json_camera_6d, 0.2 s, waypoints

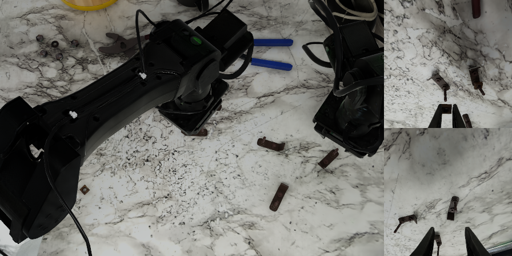R 244 18 821, 1 34 94, 82 54 -20, 37. L 8 -21 853, 6 30 95, 62 -75 20, 12. Camera 858, -1 -35 -94
{"right": {"position": [0.244, 0.018, 0.821], "rotation": [0.576, -0.769, 0.277, 0.818, 0.538, -0.205], "gripper": 0.037}, "left": {"position": [0.008, -0.021, 0.853], "rotation": [-0.779, -0.582, 0.235, 0.624, -0.755, 0.201], "gripper": 0.012}}

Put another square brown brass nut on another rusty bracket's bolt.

{"right": {"position": [0.244, 0.019, 0.821], "rotation": [0.577, -0.769, 0.277, 0.817, 0.539, -0.206], "gripper": 0.038}, "left": {"position": [0.016, -0.014, 0.857], "rotation": [-0.781, -0.579, 0.235, 0.622, -0.756, 0.203], "gripper": 0.000}}
